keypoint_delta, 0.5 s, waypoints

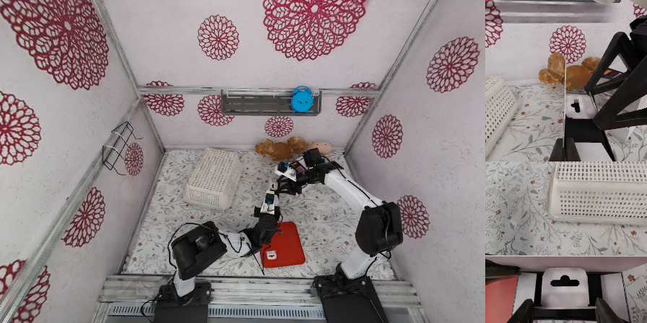R 161 738 488, -76 64 11, 17 4 98, 50. L 110 750 437, 19 6 98, 98 1 -19, 3. Camera 937, 0 76 65, 100 0 0

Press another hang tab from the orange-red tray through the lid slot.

R497497501502504514502501500 L500503499495501501504501499
